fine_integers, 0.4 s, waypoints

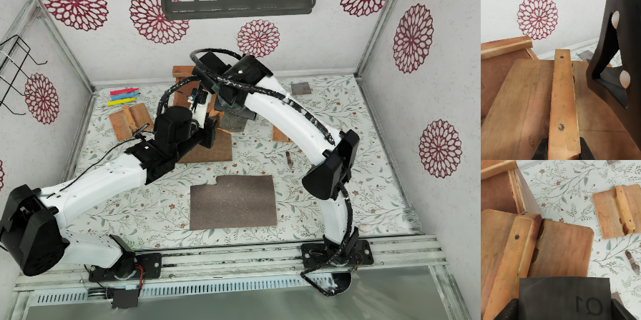R 352 -47 284, 60 -10 -80, -32 -94 -11, 64. L 335 31 253, 80 -48 -35, -51 -86 0, 19. Camera -186 -29 861, 53 -2 -85, -6 -100 -2
35184,-4749,28376,-29232,5376,-10004,6365,33544,3138,25332,22757,-6237,15735,1930

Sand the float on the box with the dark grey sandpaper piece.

35181,-4830,28529,-29244,5393,-10072,5724,33175,3405,22534,23471,-6676,14957,0
